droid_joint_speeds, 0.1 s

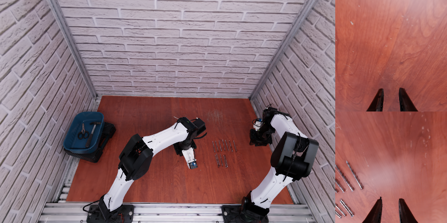R joints -21 108 83 -65 -1 -6, 327 -432 76, -1 1 -100, -27 -96 0, 22. L joints -51 124 108 -72 0 109, 265 -31 84, 0 -2 -100, -33 94 -2, 21. Camera -106 74 887, 63 -2 -78, 0 -100 3

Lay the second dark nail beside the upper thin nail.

[0.00, 0.00, 0.00, 0.00, 0.00, 0.00, 0.75, 0.00, 0.00, -0.03, 0.01, 0.00, 0.01, 0.75]
